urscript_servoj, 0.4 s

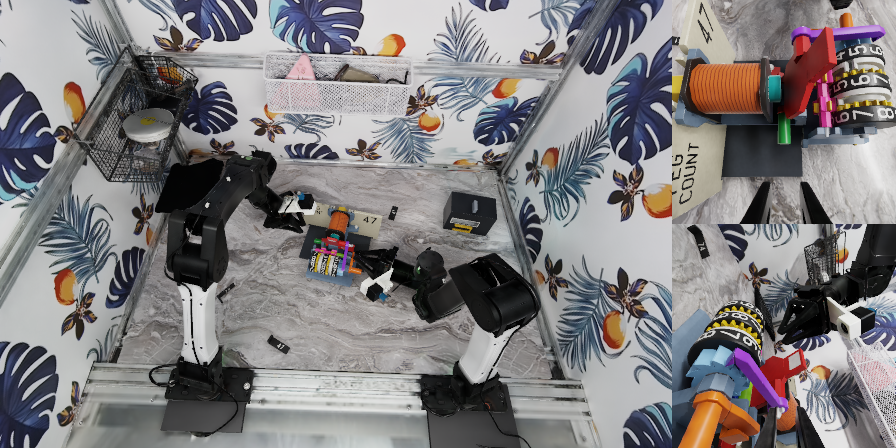R joints 24 105 23 80 -44 -72, 299 -47 141, 38 92 -2, 31 -11 94, 14. L joints -11 123 107 -74 41 90, 387 116 139, -12 -64 -76, -98 20 -1, 19. Camera -144 17 936, 56 0 -83, 3 -100 2
servoj([0.4151, 1.8311, 0.4033, 1.3982, -0.7707, -1.2653]) # right
rq_move(218) # right
servoj([-0.1977, 2.1398, 1.8630, -1.2852, 0.7156, 1.5759]) # left
rq_move(203) # left

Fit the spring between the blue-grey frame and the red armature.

servoj([0.3687, 1.7855, 0.3816, 1.3715, -0.8369, -1.2662]) # right
rq_move(205) # left
